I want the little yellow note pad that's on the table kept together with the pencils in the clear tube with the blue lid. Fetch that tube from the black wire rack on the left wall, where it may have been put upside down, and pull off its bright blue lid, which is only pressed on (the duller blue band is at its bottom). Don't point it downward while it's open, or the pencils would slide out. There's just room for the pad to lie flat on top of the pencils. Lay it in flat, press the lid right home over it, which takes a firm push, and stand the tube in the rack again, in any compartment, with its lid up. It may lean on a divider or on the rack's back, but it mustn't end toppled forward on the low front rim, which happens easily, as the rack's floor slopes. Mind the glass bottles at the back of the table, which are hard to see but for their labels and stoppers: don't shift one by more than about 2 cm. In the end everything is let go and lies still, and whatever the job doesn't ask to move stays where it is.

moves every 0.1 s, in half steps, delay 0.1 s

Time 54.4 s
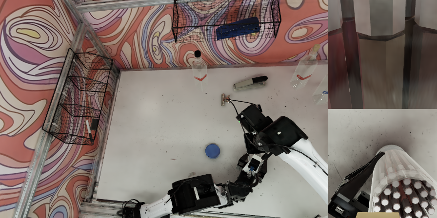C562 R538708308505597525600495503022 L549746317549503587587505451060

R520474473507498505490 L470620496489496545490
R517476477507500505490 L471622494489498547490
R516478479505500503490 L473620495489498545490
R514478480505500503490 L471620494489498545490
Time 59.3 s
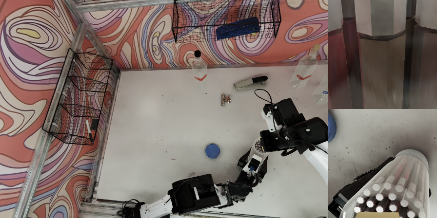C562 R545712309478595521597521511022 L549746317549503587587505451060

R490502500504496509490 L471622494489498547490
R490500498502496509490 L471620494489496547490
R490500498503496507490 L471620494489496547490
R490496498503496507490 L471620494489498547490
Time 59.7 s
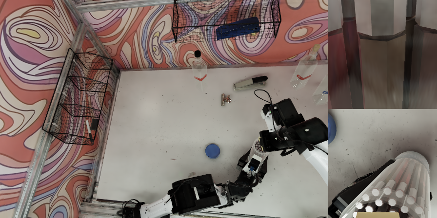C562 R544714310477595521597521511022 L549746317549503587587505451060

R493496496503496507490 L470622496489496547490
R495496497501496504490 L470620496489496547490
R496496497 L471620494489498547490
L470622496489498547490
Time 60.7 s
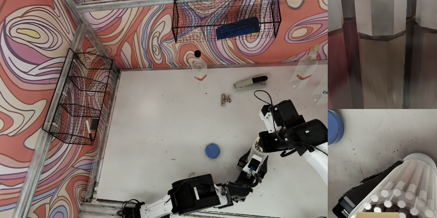C562 R543714309473594521596524514022 L549746317549503587587505451060

R507516504 L470622496489498547490
R513508507 L470620496489498547490
R519504508 L471622494489498547490
R519504506 L471622494489496547490
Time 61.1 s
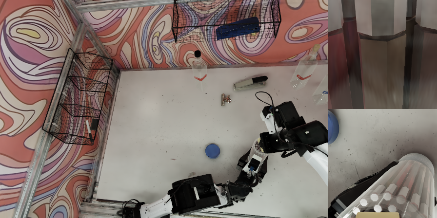C562 R544716310473594521596524513022 L549746317549503587587505451060

R522506504 L471620494489496547490
R525506505 L471622494489498547490
R525508505502502490490 L470620496489496547490
R524512505504502482490 L470622496489496547490
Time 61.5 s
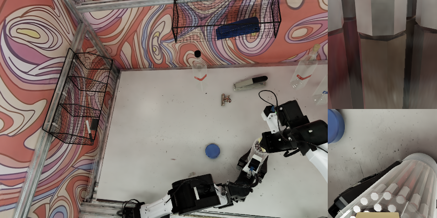C562 R545716310469593520595528515022 L549746317549503587587505451060

R523516507505504476490 L471620494489496545490
R523520507505504473490 L470622496489496545490
R521522506507506467490 L470620496489496545490
R517524505507506463490 L470622496489496545490
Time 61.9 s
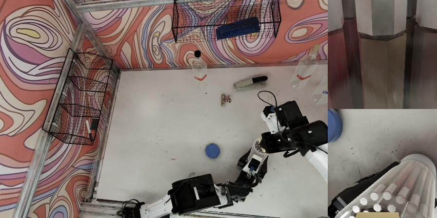C562 R545716310472593521595525516022 L549746317549503587587505451060

R516524503506508460490 L470620496489496545490
R512524502503510462490 L470620496489496545490
R510522502503510464490 L470620496489496545490
R506522501501510464490 L471620494489496547490
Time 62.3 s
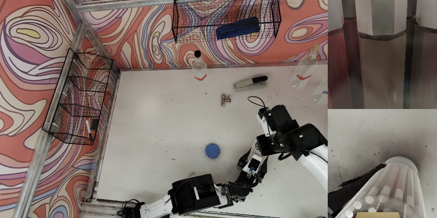C562 R544718309485595526598511518022 L549746317549503587587505451060

R506520501500510471490 L471622494489496547490
R508516502498510479490 L470622496489496545490
R512510502496508487490 L470622498489496547490
R510508502496508489490 L470620496489496547490
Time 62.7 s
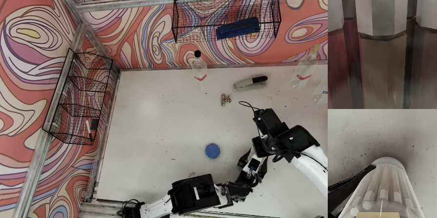C562 R544720309494596528599501517022 L549746317549503587587505451060

R508508502496506491490 L470620496489496547490
R508508502496506491490 L470622496489496547490
R504506501497504493490 L470622496489496547490
R504504499499504496490 L470620496489496547490
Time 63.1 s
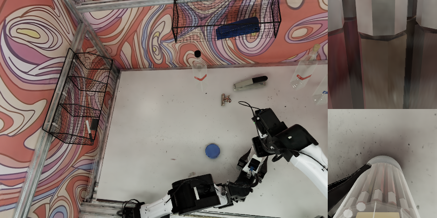C562 R544720310497596527599499515022 L549746317549503587587505451060

R504504499 L470620496489496547490
R504504499 L470622496489498547490
R504504499 L471622494489498547490
R504504499 L471622494489498547490
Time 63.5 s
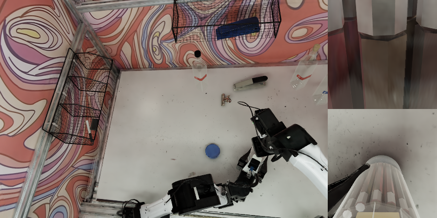C562 R544720310498596527599498514022 L549746317549503587587505451060

R504504499 L471620494489498547490
R504504499 L471622494489496547490
R504504499 L471620494489496547490
R504504499 L471620494489498547490
R504504499 L470622496489496547490
R504504499 L470622496489496547490
R502504498 L471620494489498547490
R502504498 L470620496489498547490
L471622494489498547490
R502502500 L471622494489498547490
R502502498 L471620494489496547490
L471620494489496547490
L471622494489498547490
R502500500 L470620496489496547490
R500498500 L470622496489496547490
R500498500500500500514 L471622494489498547490
R500496500500500500508 L470620496489496547490
R500496500500500502505 L471620494489496547490
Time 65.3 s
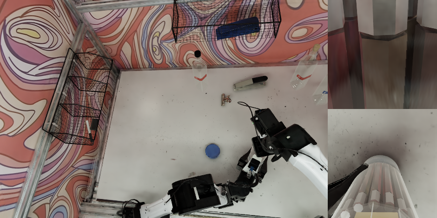C562 R545721310499596527599497514024 L549746317549503587587505451060

L470622496489496545490
R496496499 L470622496489496545490
R496496499 L468622496489496545490
R496496499 L470620496489496545490
R496476499 L470622496489496545490
R496456499 L470620496489496545490
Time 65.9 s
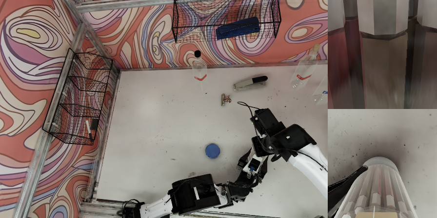C562 R545721310499596528599497514030 L549746317549503587587506451060

R496436499 L470622496489496545490
R494424501 L470622496489496545490
R463436501503500505508 L470620496489496545490
R434454501503502505508 L470622496489496545490
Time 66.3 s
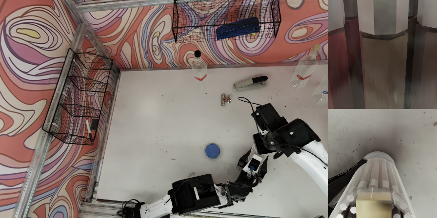C562 R545712310500596526599496513031 L549746317549503587587505451060

R412468501 L470622496489496545490
R429478498501504504500 L470622496489496545490
R430474502503508507508 L470620496489496545490
R426470504505510507508 L471620494489496547490
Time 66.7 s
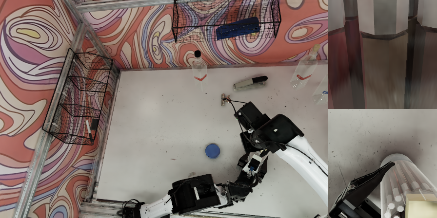C562 R535709310502597525599495514039 L549746317549503587587505451060

R409468504507508507505 L470620496489496547490
R402486501505508507509 L470620496489496547490
R406502500505512507509 L470620498489496547490
R429504500505512507505 L470620496489496547490
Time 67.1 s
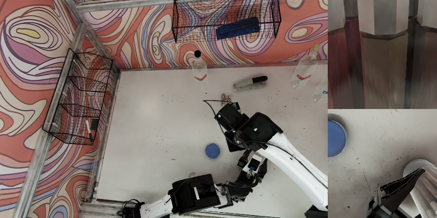C562 R522707311502597526599494513051 L549746317549503587587505451060

R436522502505512507509 L470620496489496547490
R440534504506510509508 L470620496489496547490
R444536507506508509500 L470620496489496547490
R444554507506508509509 L470620496489496547490
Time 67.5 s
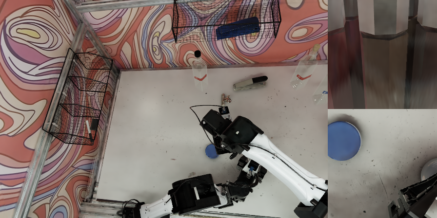C562 R515713310505597525599492508061 L549746317549503587587505451060

R445566511508508512509 L470620496489496547490
R447576510508506512505 L470620496489496547490
R451548513509504514500 L470620496489496547490
R446546516511504515508 L470620496489496547490
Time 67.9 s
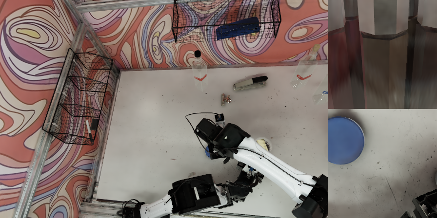C562 R512725309508597523599490506069 L549746317549503587587505451060

R446552516511506515508 L470620496489496547490
R447568510510506512505 L470620496489496547490
R451556509508504512500 L470620498489496547490
R451544513509504514509 L470620498489496547490
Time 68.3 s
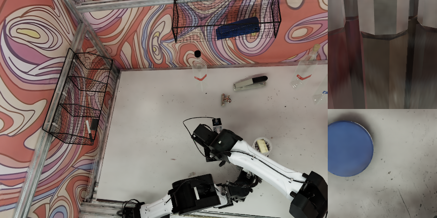C562 R509733310508597524600491503077 L549746317549503587587505451060

R453532513509504514509 L470620496489496547490
R457530510509502514505 L471620494489496547490
R460532506506502511500 L470620496489496547490
R462526505506502509500 L470620496489496547490
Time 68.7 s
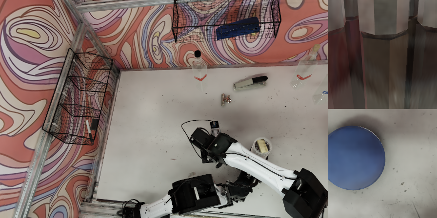C562 R506741310507596526600492501085 L549746317549503587587505451060

R464520507506502509500 L470620498489496547490
R467516504506500509500 L470620496489496547490
R469516502504500509500 L470620496489496547490
R469516502504500509500 L470620496489496547490
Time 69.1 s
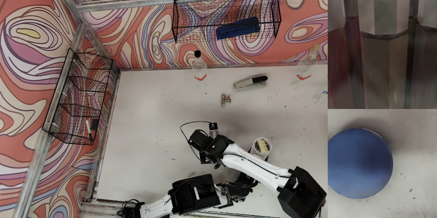C562 R504745311507596526600492500085 L549746317549503587587505451060

R469518502504500509500 L470620496489496547490
R471512500504500509500 L470620496489496547490
R473506501504500509500 L470620496489496547490
R473500501504500509500 L470620498489496547490
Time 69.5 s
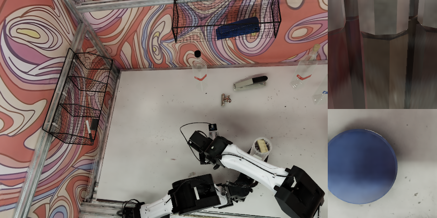C562 R504748311507596526600493500085 L549746317549503587587505451060

R475500501504500509500 L470620498489496547490
R476500499505500507500 L470620496489496547490
R476500499505498507500 L471620494489496547490
R480500500503498507500 L470620496489496547490
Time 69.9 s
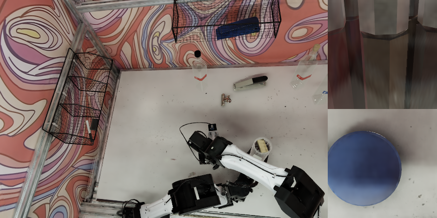C562 R502748311506596527600494500085 L549746317549503587587505451060

R487500502 L470620496489496547490
R495500503 L470620496489496547490
L470620496489496547490
L470620498489496547490
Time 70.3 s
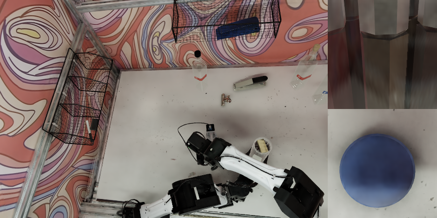C562 R500748311504596529600496500085 L549746317549503587587505451060

L470620498489496547490
L470620496489496547490
R498522518 L470620496489496547490
R495542536 L470620496489496547490
R494538531 L470620496489496547490
R494534540 L470620496489496547490
